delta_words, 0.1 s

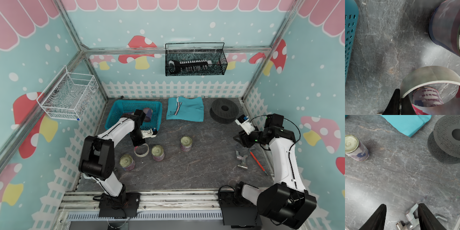R 356 673 387, -36 78 50, 81 0 58, 41. L -192 798 405, 0 100 0, 40 0 -92, 4. Camera 881, 1 79 62, 100 -1 0

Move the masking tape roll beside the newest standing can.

R right 0 tipaway 0 open 1 L right 8 up 77 near 5 ccw 8 tipleft 1 close 4
